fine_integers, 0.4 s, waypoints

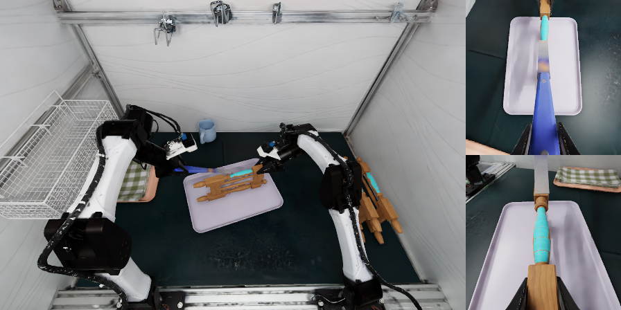R 427 -52 127, -25 85 -46, 96 28 0, 26. L 345 212 250, 18 -57 -80, -95 -32 1, 26. Camera -58 59 795, 64 -1 -77, -2 -100 0
42656,-5164,12653,-12897,-17189,-7820,2607,34483,21177,25010,21702,-15605,7100,2648

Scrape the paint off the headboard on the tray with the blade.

42642,-5256,12386,-13009,-17319,-7695,1913,34388,21171,24804,21790,-15584,6980,2038
